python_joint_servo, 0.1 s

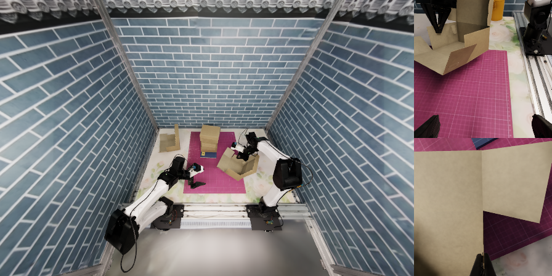R joints 9 100 77 -58 -24 -52, 337 -185 108, 8 43 -90, 89 -44 -14, 2. L joints -26 53 30 -19 50 35, 166 83 164, 9 -90 -42, -99 -10 0, 94. Camera -123 62 884, 64 -1 -76, 0 -100 1
right.servo_j([0.152, 1.751, 1.341, -1.009, -0.424, -0.899])
right.gripper.move(0.002)
left.servo_j([-0.458, 0.925, 0.522, -0.326, 0.881, 0.608])
left.gripper.move(0.094)

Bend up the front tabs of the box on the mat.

right.servo_j([0.258, 1.681, 1.292, -0.962, -0.508, -1.043])
right.gripper.move(0.000)
